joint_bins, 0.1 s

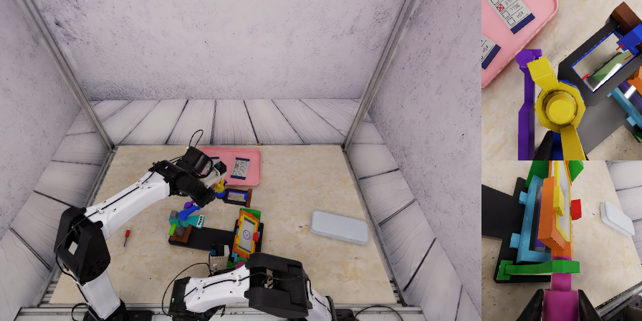R joints 89 117 78 -91 41 99, 122 -63 94, 65 -50 -58, -15 -83 54, 30. L joints -34 103 89 -50 7 13, 348 37 162, 29 -35 -89, -76 -65 1, 12. Camera -133 -67 892, 66 0 -75, 0 -100 0

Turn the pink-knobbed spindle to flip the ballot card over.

129 118 119 141 130 130 73 128 128 128 128 128 128 27
